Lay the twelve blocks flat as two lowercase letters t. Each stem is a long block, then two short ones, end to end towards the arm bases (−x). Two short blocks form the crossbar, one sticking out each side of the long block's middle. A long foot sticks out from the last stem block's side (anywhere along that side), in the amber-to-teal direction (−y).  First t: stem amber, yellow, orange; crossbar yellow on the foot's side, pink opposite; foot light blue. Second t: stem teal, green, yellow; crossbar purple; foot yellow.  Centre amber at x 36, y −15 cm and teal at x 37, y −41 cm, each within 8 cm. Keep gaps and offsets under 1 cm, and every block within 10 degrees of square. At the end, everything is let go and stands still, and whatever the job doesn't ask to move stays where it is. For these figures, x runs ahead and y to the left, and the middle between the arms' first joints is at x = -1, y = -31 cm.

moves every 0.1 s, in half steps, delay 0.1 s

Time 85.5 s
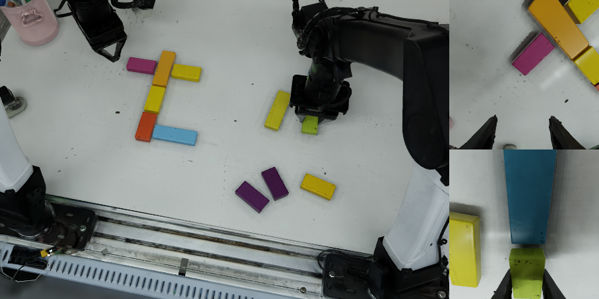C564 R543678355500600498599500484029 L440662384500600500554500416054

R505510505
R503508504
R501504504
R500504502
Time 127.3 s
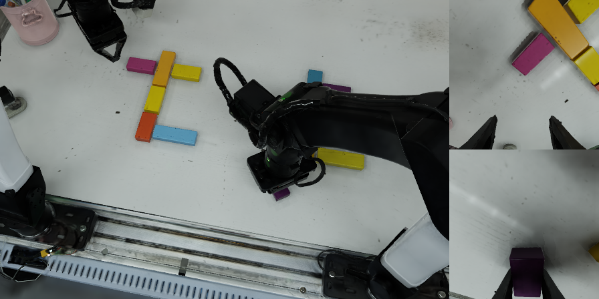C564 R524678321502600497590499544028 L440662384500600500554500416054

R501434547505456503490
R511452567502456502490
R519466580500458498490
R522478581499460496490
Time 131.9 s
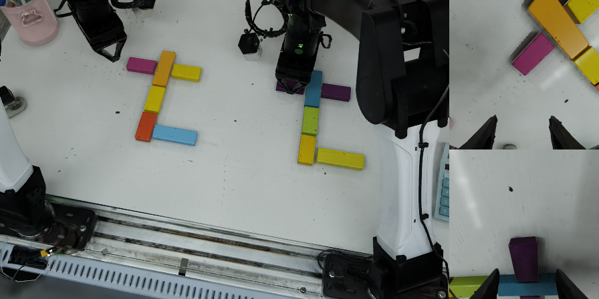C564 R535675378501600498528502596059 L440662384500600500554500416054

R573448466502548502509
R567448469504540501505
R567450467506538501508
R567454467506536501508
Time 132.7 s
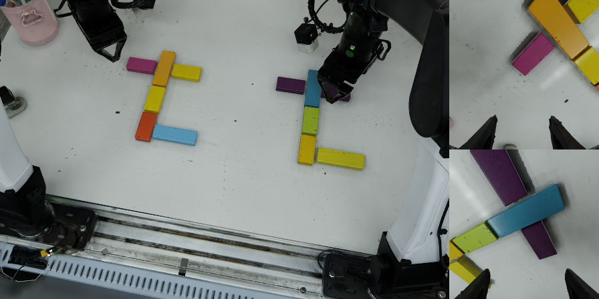C564 R557667368500600496562503578077 L440662384500600500554500416054

R540466476506522499500
R529470480504518499500
R523472483504518499500
R521474484504518501500
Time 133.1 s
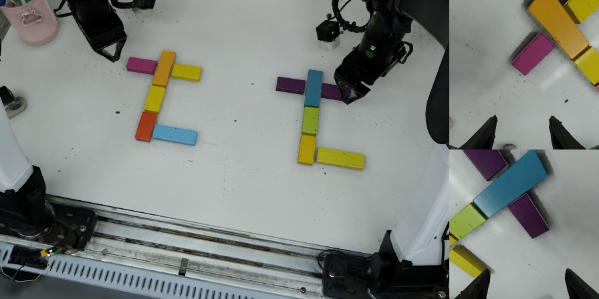C564 R564665366500600496569503572077 L440662384500600500554500416054

R519474484504520501500
R517474484506518499500
R514474487506518499500
R516476487504518499500
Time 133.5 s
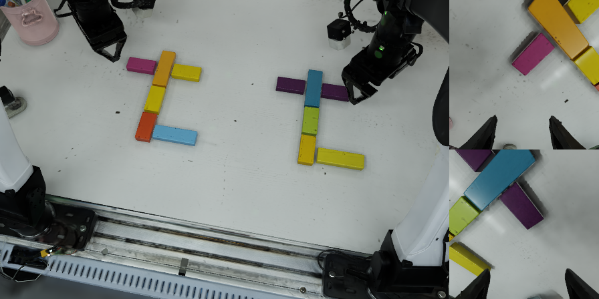C564 R568664364500600496574502567077 L440662384500600500554500416054

R516476489506518501500
R512478490506514501500
R504478491506508501500
R499478496506506501500
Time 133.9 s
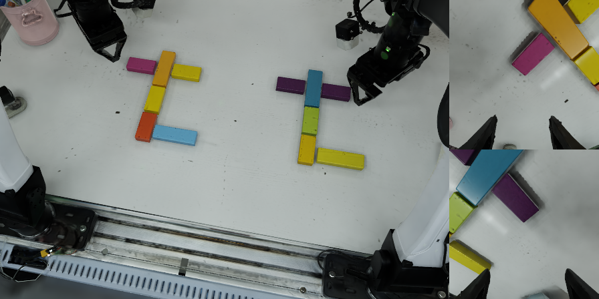C564 R570663363500600496578503562077 L440662384500600500554500416054

R497480496506504499500
R497480496506504499500
R499480496506504501500
R501482496504504501500
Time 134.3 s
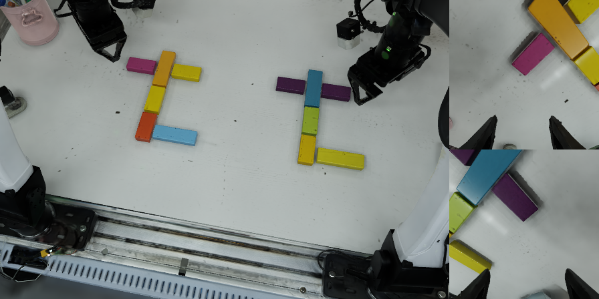C564 R570663363500600497579502561077 L440662384500600500554500416054

R500490498
hold
hold
hold
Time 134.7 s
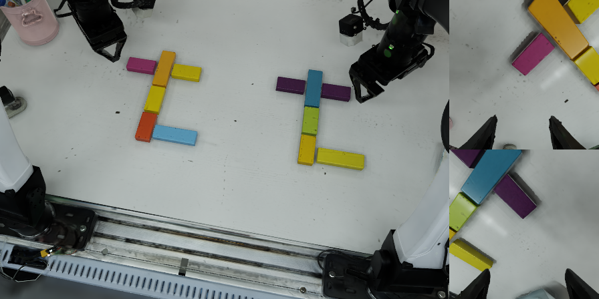C564 R570661363500600499580501560077 L440662384500600500554500416054

hold
hold
hold
hold
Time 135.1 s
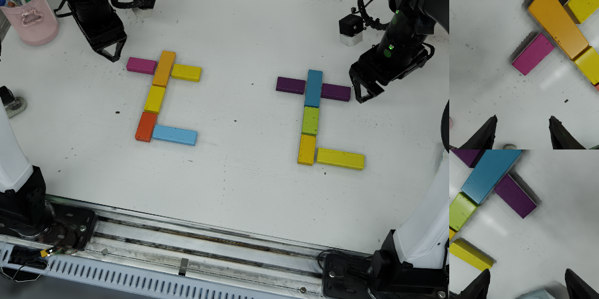C564 R570661363500600499580501560077 L440662384500600500554500416054

hold
hold
hold
hold
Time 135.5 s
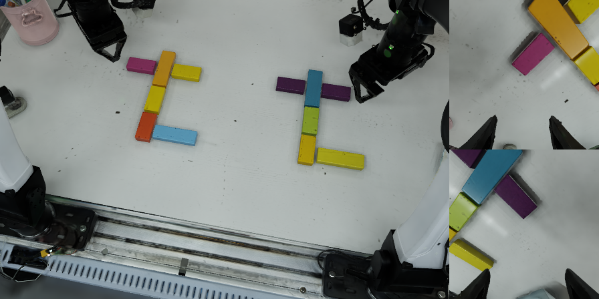C564 R570661363500600499580501560077 L440662384500600500554500416054

hold
hold
hold
hold
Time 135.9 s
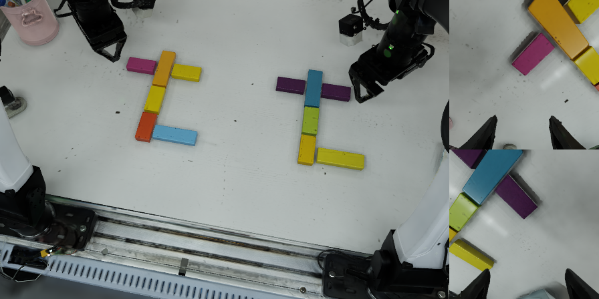C564 R570661363500600499580501560077 L440662384500600500554500416054

done
